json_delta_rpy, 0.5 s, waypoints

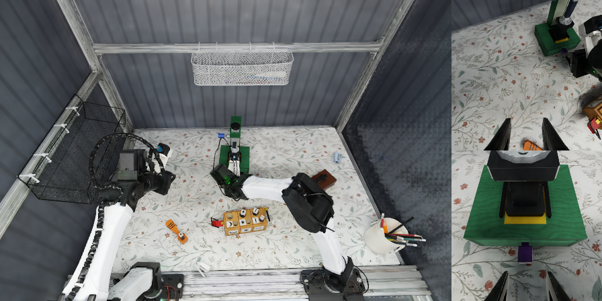R 412 13 53, 76 -8 -65, -11 -99 0, 39. L 295 248 243, 64 -30 -71, -42 -91 0, 31. Camera -122 54 880, 63 -1 -77, -2 -100 -1

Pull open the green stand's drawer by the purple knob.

{"right": {"position": {"x": 19.7, "y": 0.3, "z": -14.7}, "rotation": {"roll": -0.2, "pitch": -0.4, "yaw": 0.0}}, "left": {"position": {"x": 0.6, "y": 0.0, "z": 2.2}, "rotation": {"roll": 0.0, "pitch": -0.3, "yaw": 0.0}}}
